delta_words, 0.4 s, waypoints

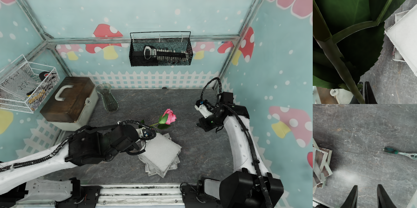R 241 604 344, -19 92 34, 89 1 46, 29. L -110 524 263, 22 67 71, 28 65 -70, 2. Camera 796, 0 78 62, 100 0 0

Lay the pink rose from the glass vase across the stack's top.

R right 0 tipaway 0 open 1 L right 95 down 84 near 32 tipnear 12 cw 6 tipleft 25 close 2
